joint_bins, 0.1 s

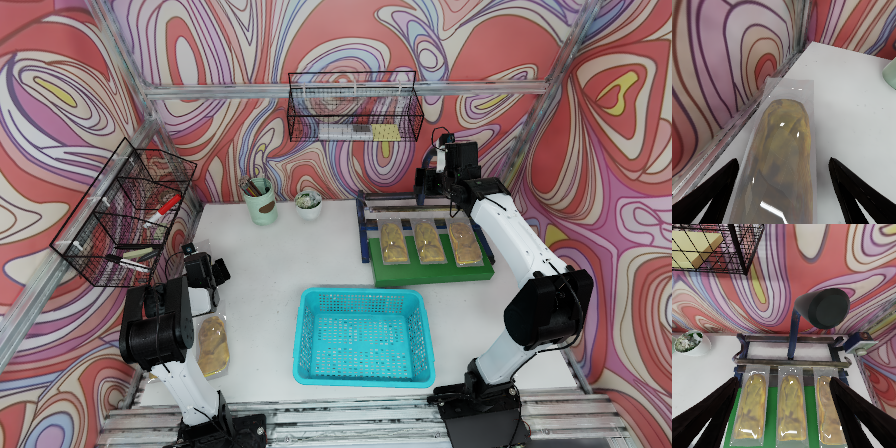R joints 4 92 91 -33 7 5, 478 -296 312, 83 -8 -55, -10 -100 0, 92. L joints 7 106 43 29 -13 -8, 441 399 48, 76 33 -57, 39 -92 0, 92. Camera -142 52 880, 65 -8 -75, -13 -99 -1

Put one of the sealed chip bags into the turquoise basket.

131 133 130 121 129 131 255 128 128 128 128 128 128 255
